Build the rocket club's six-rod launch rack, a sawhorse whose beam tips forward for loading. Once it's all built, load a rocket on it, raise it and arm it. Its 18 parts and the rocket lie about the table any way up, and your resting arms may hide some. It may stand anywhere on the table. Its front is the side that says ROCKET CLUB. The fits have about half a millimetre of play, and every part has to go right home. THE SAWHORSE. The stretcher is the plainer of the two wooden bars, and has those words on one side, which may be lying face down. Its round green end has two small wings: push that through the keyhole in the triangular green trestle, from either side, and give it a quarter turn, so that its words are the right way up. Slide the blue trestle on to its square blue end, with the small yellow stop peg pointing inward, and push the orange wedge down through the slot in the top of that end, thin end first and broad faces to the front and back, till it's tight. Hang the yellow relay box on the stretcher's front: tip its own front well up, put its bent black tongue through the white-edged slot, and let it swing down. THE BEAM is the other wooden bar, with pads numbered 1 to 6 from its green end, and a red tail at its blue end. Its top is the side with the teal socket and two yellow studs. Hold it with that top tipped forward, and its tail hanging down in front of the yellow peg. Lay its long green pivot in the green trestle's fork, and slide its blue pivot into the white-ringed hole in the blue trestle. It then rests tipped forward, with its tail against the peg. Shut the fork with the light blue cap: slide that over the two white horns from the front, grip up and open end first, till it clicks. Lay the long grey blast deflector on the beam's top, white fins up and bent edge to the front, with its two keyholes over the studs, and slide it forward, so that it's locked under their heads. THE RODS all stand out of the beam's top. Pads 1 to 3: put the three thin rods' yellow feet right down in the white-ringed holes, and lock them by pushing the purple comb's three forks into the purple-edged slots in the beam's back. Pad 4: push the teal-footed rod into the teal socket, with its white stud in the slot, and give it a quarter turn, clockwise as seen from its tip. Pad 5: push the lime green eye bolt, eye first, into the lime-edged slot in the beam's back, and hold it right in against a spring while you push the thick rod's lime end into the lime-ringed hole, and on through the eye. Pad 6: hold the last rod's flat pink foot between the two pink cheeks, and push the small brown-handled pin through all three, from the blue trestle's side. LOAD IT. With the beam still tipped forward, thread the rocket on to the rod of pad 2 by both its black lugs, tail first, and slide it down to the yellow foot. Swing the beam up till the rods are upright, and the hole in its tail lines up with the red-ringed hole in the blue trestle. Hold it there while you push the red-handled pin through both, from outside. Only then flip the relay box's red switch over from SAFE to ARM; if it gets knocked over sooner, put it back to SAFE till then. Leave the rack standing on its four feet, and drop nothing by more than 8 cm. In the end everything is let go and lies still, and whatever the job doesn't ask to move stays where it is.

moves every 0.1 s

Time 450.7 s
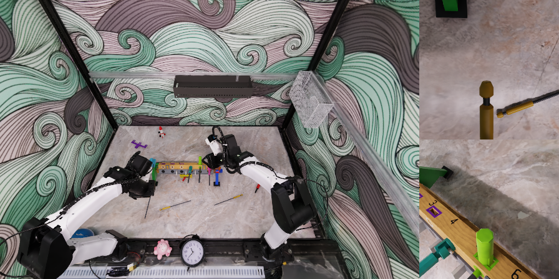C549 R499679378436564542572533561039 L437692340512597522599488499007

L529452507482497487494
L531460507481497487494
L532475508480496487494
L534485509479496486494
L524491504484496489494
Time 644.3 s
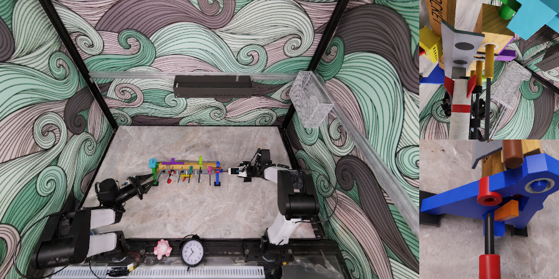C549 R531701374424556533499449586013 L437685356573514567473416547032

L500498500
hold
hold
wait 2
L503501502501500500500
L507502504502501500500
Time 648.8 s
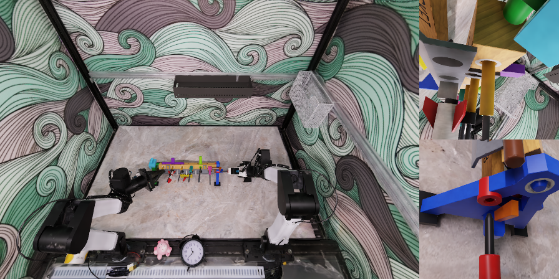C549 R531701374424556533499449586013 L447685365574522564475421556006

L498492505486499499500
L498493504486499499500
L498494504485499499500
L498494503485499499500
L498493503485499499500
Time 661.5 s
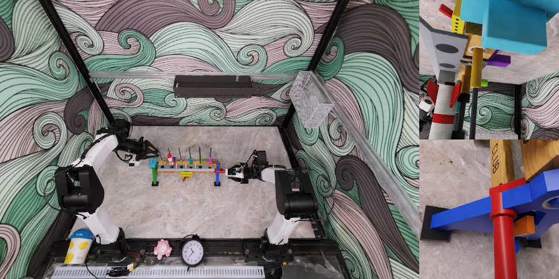C549 R527703372423556530500454589039 L441673380573567517473504596024

R510485502504500500500 L496491493
R510484502504499500500 L496492493
R510484502504499500500 L497492493
R507485503504499500500 L499493494
R504486503504499500500 L502494495
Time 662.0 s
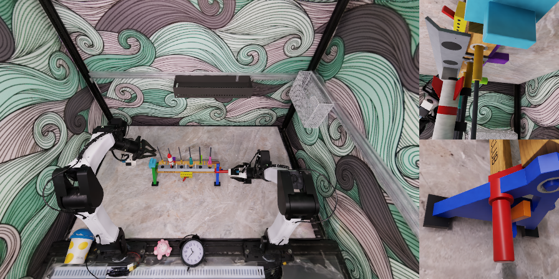C549 R531702372423557530501454589039 L438671380572567517473504596024

R502486503504499500500 L503496495
R502486504504499500500 L503496496
R501486504504499500500 L503496496
R501486504504500500500 L503496497
R501488504504500501500 L503497497
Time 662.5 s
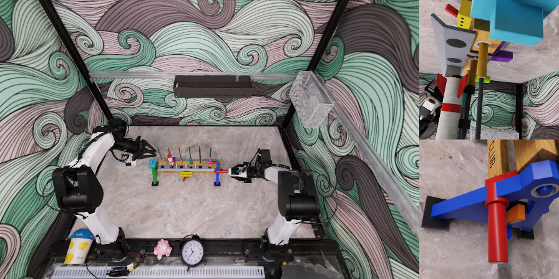C549 R531700372423556531500452588039 L438670379573566516474505596024

R501493502 L502497498
R501498501
hold
hold
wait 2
R510481492498501497500
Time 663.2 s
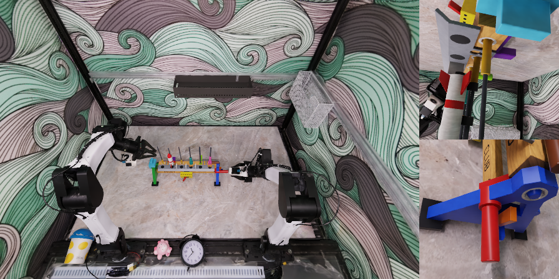C549 R531698372423555531500451587039 L439670378574566516474506596024

R521462484496502494500
R526448478494503491500
R525449472491502489500
R512471466483501487500
R502489463477501486500
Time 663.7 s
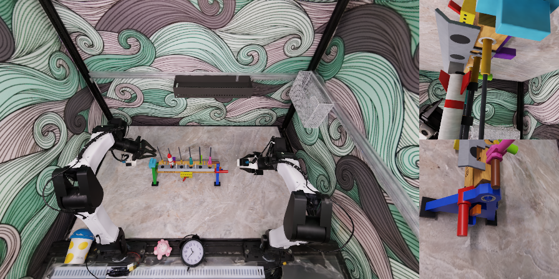C549 R539675369429561534499451587039 L439670378574566516474506596024

R486504465474502483500
R476510469475503481500
R469512474477506478500
R470514479480509476500
R484513488486510480500
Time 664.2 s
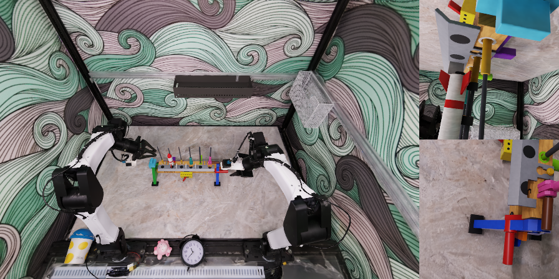C549 R524674359442580516488472595039 L439670378574566516474506596024

R485515491489512479500
R482518492490514477500
R483516494492512480500
R479514494496513480500
R480514496499515478500
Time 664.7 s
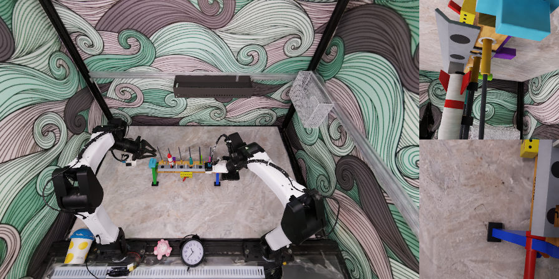C549 R514676355459590513490481598039 L439670378574566516474506596024

R481512497500513480500
R477512497503513480500
R478512498506515480500
R481511500508515482500
R476511498511514484500
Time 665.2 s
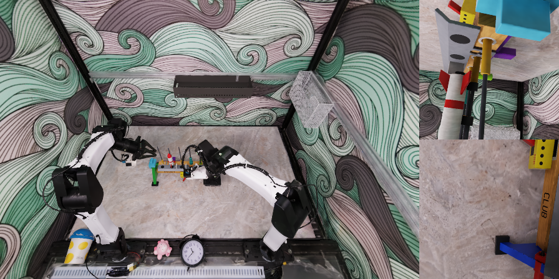C549 R499678350478596519493479598039 L439670378574566516474506596024

R476510500514516484500
R478508502514514486500
R474508501517513489500
R475507502520514490500
R480505505519513492500
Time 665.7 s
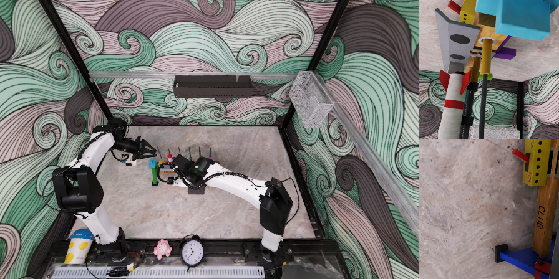C549 R487681346492594533500466594039 L439670378574566516474506596024

R473505504522512496500
R471505506524512498500
R477503509521510499500
R473507511522508502500
R473510515523508503500
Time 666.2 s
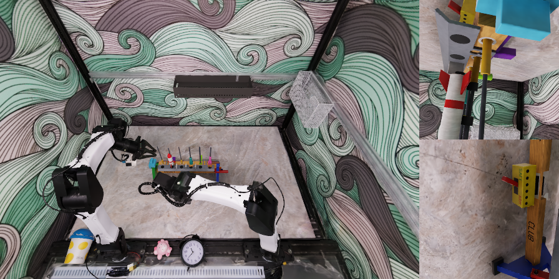C549 R474683343496585552506448585039 L439670378574566516474506596024

R472520522524508504488
R472531525523507503488
R481527523518506502493
R487528527516506501485
R489528530515505502485
